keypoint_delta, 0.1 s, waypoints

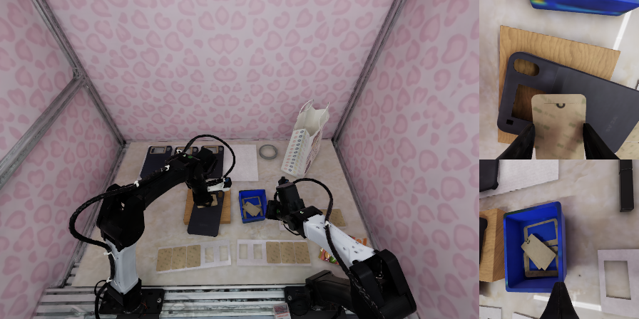R 120 797 412, -29 79 54, 95 33 2, 0. L -134 795 451, 15 99 2, 24 -1 -97, 51. Camera 890, 0 77 64, 100 0 0

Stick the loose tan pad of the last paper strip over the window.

R526509559551477547553467547 L491505543494499493549494485
